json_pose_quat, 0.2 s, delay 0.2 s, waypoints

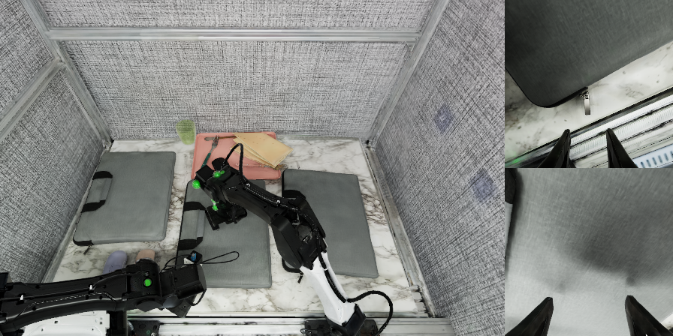R 314 27 63, 3 3 -100, 44 -90 -1, 68. L 83 133 71, 20 -10 -98, -45 -89 0, 33. Camera -116 -54 887, 63 0 -78, 0 -100 0
{"right": {"position": [0.314, 0.027, 0.063], "rotation": [0.011, -0.973, -0.228, -0.018], "gripper": 0.068}, "left": {"position": [0.083, 0.133, 0.071], "rotation": [0.024, 0.967, -0.231, 0.107], "gripper": 0.033}}

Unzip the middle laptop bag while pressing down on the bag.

{"right": {"position": [0.312, 0.025, 0.042], "rotation": [0.001, -0.974, -0.228, -0.006], "gripper": 0.067}, "left": {"position": [0.090, 0.127, 0.060], "rotation": [0.034, 0.966, -0.222, 0.127], "gripper": 0.032}}
